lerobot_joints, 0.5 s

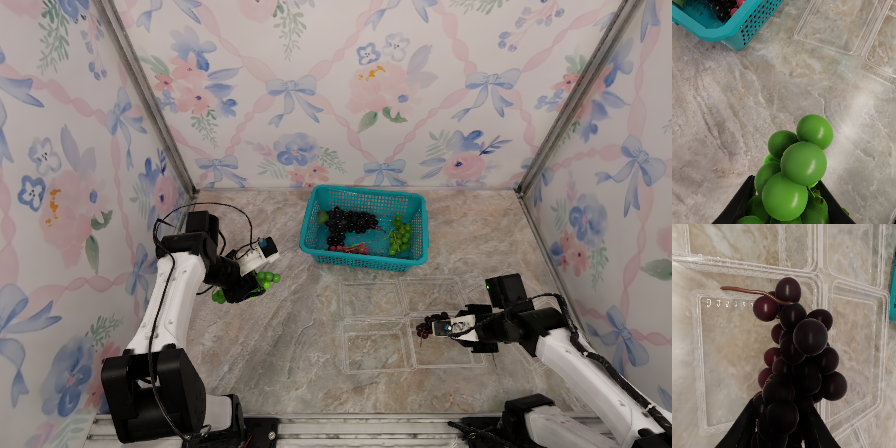R joints 11 58 34 -42 -18 -80, 209 -212 77, 32 37 -87, 94 1 35, 32. L joints 8 80 70 -67 28 64, 284 263 168, 24 -44 -86, -87 -49 1, 41. Camera -122 78 888, 63 0 -78, 0 -100 0
{"right_j1.pos": 11.4, "right_j2.pos": 57.9, "right_j3.pos": 33.7, "right_j4.pos": -41.6, "right_j5.pos": -17.7, "right_j6.pos": -79.5, "right_grip.pos": 34, "left_j1.pos": 7.8, "left_j2.pos": 80.1, "left_j3.pos": 69.9, "left_j4.pos": -67.2, "left_j5.pos": 27.7, "left_j6.pos": 64.4, "left_grip.pos": 44}

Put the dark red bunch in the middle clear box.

{"right_j1.pos": 10.9, "right_j2.pos": 58.6, "right_j3.pos": 25.7, "right_j4.pos": -29.5, "right_j5.pos": -20.8, "right_j6.pos": -80.3, "right_grip.pos": 77, "left_j1.pos": 7.8, "left_j2.pos": 80.1, "left_j3.pos": 69.9, "left_j4.pos": -67.2, "left_j5.pos": 27.7, "left_j6.pos": 64.4, "left_grip.pos": 0}
